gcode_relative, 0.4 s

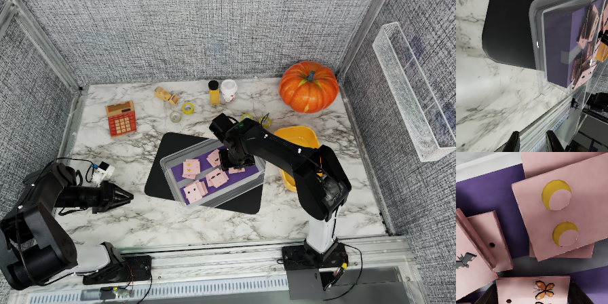R 303 -79 71, 13 2 -99, 14 -99 0, 55. L 194 266 101, 12 -76 -64, 12 -63 77, 24. Camera -87 -25 889, 47 -3 -88, -6 -100 0

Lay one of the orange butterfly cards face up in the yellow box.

T1 G91 G1 X-0.1 Y-1.7 Z38.4 A-0.6 B0.2 C-5.0 S49.7
T2 G91 G1 X0.0 Y0.0 Z0.0 A0.0 B0.0 C0.0 S24.8
